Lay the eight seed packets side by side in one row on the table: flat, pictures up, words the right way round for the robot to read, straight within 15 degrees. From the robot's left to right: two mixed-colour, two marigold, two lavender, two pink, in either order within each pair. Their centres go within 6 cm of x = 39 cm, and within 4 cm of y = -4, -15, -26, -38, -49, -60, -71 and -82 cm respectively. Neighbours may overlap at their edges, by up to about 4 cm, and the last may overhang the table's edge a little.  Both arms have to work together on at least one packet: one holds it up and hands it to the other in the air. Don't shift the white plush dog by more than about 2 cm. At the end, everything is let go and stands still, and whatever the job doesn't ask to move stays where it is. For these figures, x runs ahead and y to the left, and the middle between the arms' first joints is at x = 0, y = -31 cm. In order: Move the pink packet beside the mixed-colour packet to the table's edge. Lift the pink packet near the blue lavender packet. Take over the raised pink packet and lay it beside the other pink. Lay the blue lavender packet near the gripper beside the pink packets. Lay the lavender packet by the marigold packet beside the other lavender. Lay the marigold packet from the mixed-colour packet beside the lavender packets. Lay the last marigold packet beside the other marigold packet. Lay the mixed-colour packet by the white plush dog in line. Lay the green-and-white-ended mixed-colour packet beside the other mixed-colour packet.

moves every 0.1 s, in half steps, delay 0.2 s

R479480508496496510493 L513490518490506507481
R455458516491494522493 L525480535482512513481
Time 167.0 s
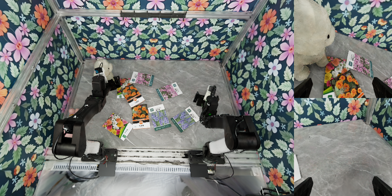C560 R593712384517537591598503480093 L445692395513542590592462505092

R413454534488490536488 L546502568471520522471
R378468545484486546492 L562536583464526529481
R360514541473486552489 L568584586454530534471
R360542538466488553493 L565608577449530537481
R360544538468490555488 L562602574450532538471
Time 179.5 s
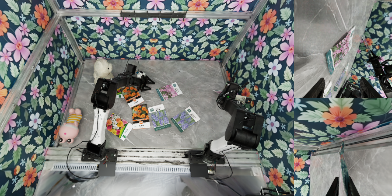C560 R632713379556563554496567426017 L509723403589545506543412522055

R503584467504498496512
R503560467508498494507
R505534463511498494500
R507494460514498491500
R507480452510498493500
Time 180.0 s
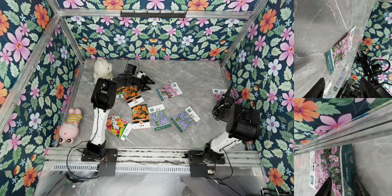C560 R632732369555566552495565424035 L509723403589545506543412522055

R482458472500486489493
R459434503494472486493
R418438544485454481489
R383460563477444478492
R365488571468440476489
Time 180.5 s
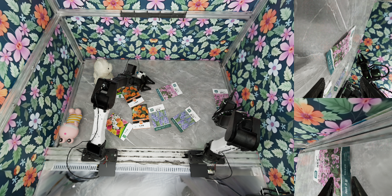C560 R628724367553559560507568427026 L509723403589545506543412522055

R369500564465442473492
R376506562466446469490
R379504562468446467494
R379502565471444467489
R380500566471444467492
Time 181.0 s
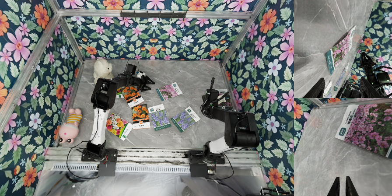C560 R598722385532564570547553429008 L509723403589545506543412522055

R378502566472442466500
R375506563471440467500
R372512561471438467500
R372518561469438468500
R397534543472444471500
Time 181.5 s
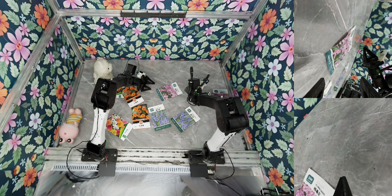C560 R572722402516570570578534448000 L509723403589545506543412522055

R422550525475452474500
R462544500480468481500
R483526492487482488500
R491502492493490493500
R493492496498494496500
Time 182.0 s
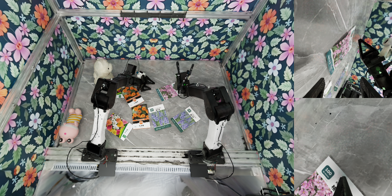C560 R558730409507577563593518467000 L509723403589545506543412522055

R493490496500494497500
R493490496
R493492496
R494492497
R496490499
